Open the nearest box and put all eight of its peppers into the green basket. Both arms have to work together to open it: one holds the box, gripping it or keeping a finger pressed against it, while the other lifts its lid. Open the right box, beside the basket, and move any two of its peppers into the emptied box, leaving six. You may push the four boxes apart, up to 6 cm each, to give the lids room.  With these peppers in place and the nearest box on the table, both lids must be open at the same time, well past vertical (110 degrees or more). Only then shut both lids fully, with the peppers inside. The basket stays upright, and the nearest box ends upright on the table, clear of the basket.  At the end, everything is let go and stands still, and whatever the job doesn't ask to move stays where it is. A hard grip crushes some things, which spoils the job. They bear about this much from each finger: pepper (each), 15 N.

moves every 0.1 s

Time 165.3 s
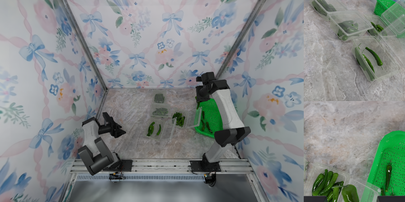C551 R584658379506586550600496496015 L444694340578543545561463429074

R535520492492488497500
R534522493492488498500
R533524495493489499500
R531525498495490501500
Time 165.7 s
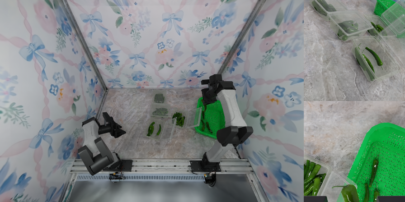C551 R595664376506590544600493501015 L444694340578543545561463429074

R529527500495492502500
R527530502496492503500
R526532504497493503500
R525536505497493503500
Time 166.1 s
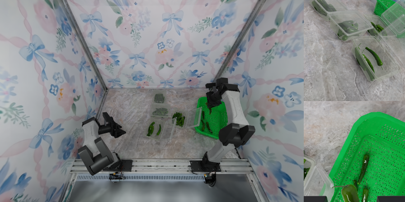C551 R607673374504592539600494505015 L444694340578543545561463429074

R524540506496493503500
R523543508496493503500
R522546508496494503500
R522549507495494503500
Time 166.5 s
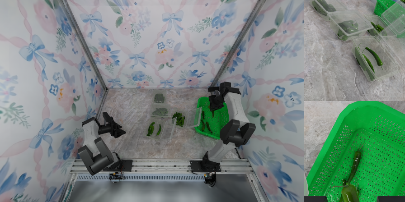C551 R615681374502593536600494508015 L444694340578543545561463429074

R522549507495494503500
R521547507496494503500
R520549507496495503500
R518551505497495503500
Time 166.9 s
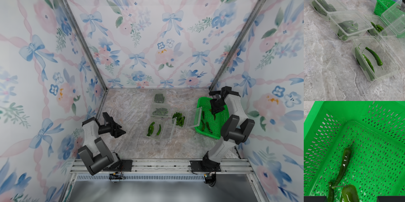C551 R623695374501595530599496511015 L444694340578543545561463429074

R515546505498496503500
R511548505499496502500
R508550506500497502500
R504545506501497502500
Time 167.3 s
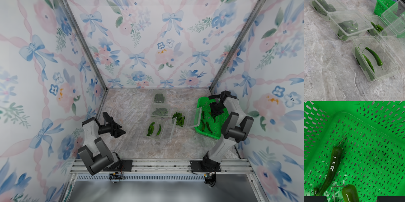C551 R627707374500596528599496512015 L444694340578543545561463429074

R502543505500498503500
R501540506501498502500
R500531506501498502514
R499524503501498503508
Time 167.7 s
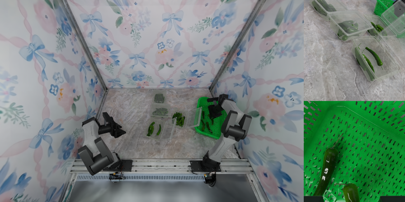C551 R628715374500596529599496513024 L444694340578543545561463429074

R498516502500499503500
R498514501500499503495
R497514499499499503500
R496514498498499503500
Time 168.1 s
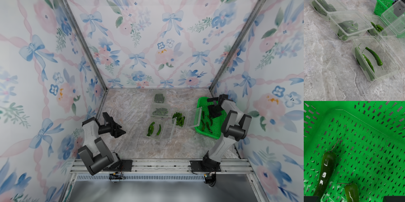C551 R628715376500595530599496513023 L444694340578543545561463429074

R496513497498499503500
R497510497498499502500
R499504499499499501505
R500500501500500500505
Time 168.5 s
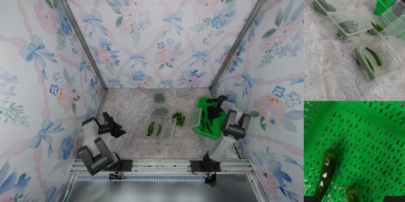C551 R627719375497596528599498514025 L444694340578543545561463429074

hold
hold
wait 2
R499480500
R498462500
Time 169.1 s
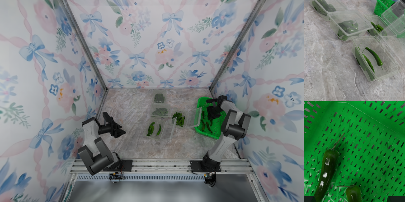C551 R627718375497596528599499514027 L444694340578543545561463429074

R490444496501500500506
R482432491501500500506
R469429481503502500505
R459430476504503501500
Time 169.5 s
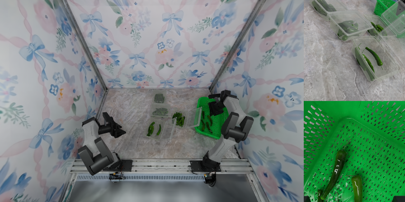C551 R624701375498595532599497514032 L444694340578543545561463429074

R452435472505503501500
R452440471504504502500
R451447469503505502500
R451451469502506501500
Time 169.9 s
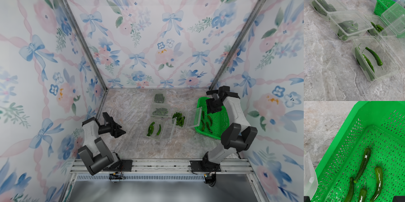C551 R608683369497592538599498514032 L444694340578543545561463429074

R449454469503507501500
R448455469504507500500
R453462470503506501500
R458469471501505501500
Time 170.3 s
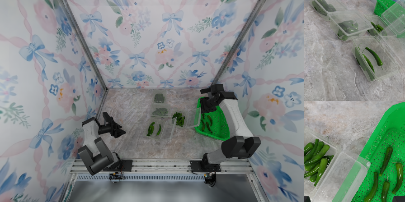C551 R592672364495591542599499514032 L444694340578543545561463429074

R464475474499504501500
R465480475497503501500
R464482475497502501500
R464483475498502501500
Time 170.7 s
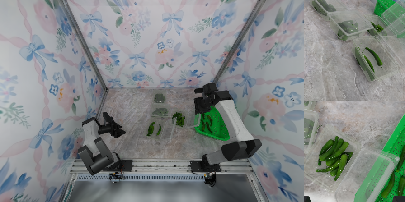C551 R577667358492591541599502516032 L444694340578543545561463429074

R464485475498501501500
R463487475
R464488476499502501500
R464490477499502501500
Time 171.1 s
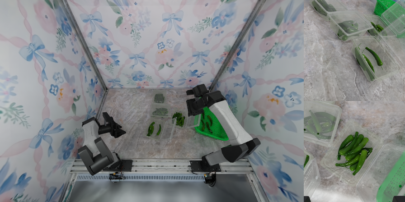C551 R564665353489592538598504520032 L444694340578543545561463429074

R465492478499502501500
R465493480499502501500
R464498482498502501500
R464502483498502500500
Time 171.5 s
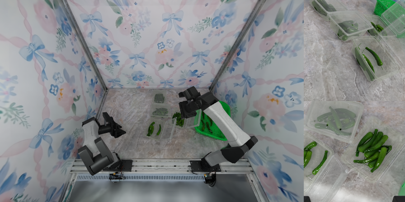C551 R549664347485592536597507524032 L444694340578543545561463429074

R465504484498503499500
R465505484498504498500
R464505486499505498500
R466506486499506497500
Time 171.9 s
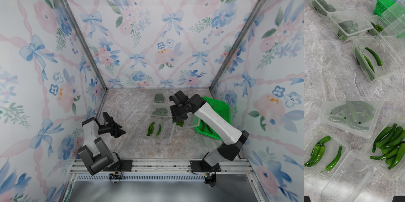C551 R536667342485593533597506525032 L444694340578543545561463429074

R467509486499507496500
R468511487499507496500
R469514487498507495500
R469516487498507495500
